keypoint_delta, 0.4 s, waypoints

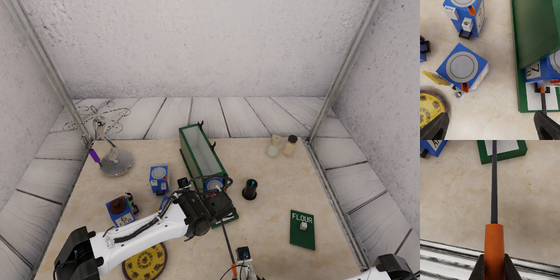R 98 751 161, -17 80 58, 98 7 18, 20. L -55 701 346, -22 79 57, 93 -1 37, 94. Camera 863, 1 72 69, 100 -2 0

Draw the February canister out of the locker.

R510488478538510498500505489 L500500500500501500500500500
